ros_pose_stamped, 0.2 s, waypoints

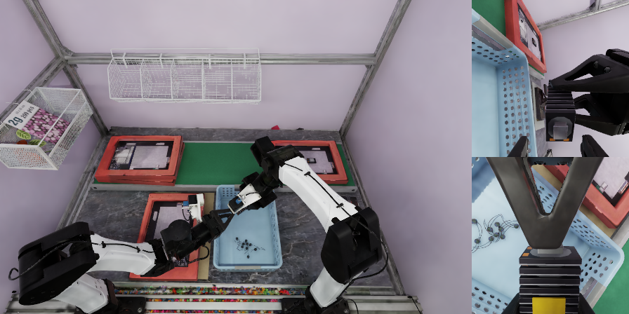R 276 -100 170, -3 42 -91, 76 60 25, 36. L 234 -46 166, 63 -77 -11, -13 -25 96, 45. Camera -108 -61 873, 63 0 -78, 0 -100 1
right_pose: {position: {x: 0.2762, y: -0.0997, z: 0.1699}, orientation: {x: -0.404, y: -0.889, z: -0.189, w: 0.105}}
right_gripper: {position: 0.0356}
left_pose: {position: {x: 0.2337, y: -0.0463, z: 0.1659}, orientation: {x: 0.729, y: 0.157, z: 0.302, w: 0.594}}
left_gripper: {position: 0.0448}

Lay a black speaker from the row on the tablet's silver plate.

right_gripper: {position: 0.0247}
left_pose: {position: {x: 0.2440, y: -0.0558, z: 0.1703}, orientation: {x: 0.724, y: 0.160, z: 0.306, w: 0.597}}
left_gripper: {position: 0.0455}
